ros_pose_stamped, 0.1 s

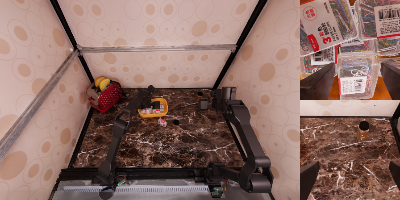R 350 -312 285, 76 -2 -65, -1 -100 1, 86. L 473 64 53, 24 -11 -96, -6 -99 10, 54. Camera -124 55 876, 64 0 -77, -1 -100 -1
right_pose: {position: {x: 0.3497, y: -0.3121, z: 0.2847}, orientation: {x: 0.909, y: -0.003, z: 0.416, w: 0.009}}
right_gripper: {position: 0.0858}
left_pose: {position: {x: 0.4735, y: 0.0638, z: 0.0530}, orientation: {x: 0.991, y: -0.024, z: 0.125, w: 0.052}}
left_gripper: {position: 0.0539}

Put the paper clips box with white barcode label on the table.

right_pose: {position: {x: 0.3497, y: -0.3121, z: 0.2846}, orientation: {x: 0.909, y: -0.003, z: 0.417, w: 0.009}}
left_pose: {position: {x: 0.4735, y: 0.0637, z: 0.0481}, orientation: {x: 0.991, y: -0.024, z: 0.124, w: 0.050}}
left_gripper: {position: 0.0534}
